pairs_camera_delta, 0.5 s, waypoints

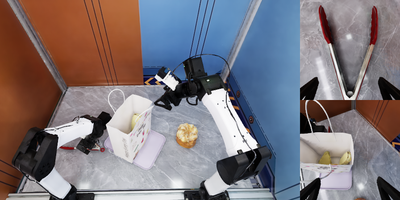R 52 -19 701, -69 15 71, 46 -67 59, 94. L -335 223 875, -51 43 74, 32 -71 63, 94. Camera 863, -1 -66 -75

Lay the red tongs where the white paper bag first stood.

R: position x=+0 y=+0 z=+0 rotation rx=+0.0 ry=-0.1 rz=+0.0 grip=+1 | L: position x=-1 y=+17 z=+31 rotation rx=+1.3 ry=+1.1 rz=+0.4 grip=+1
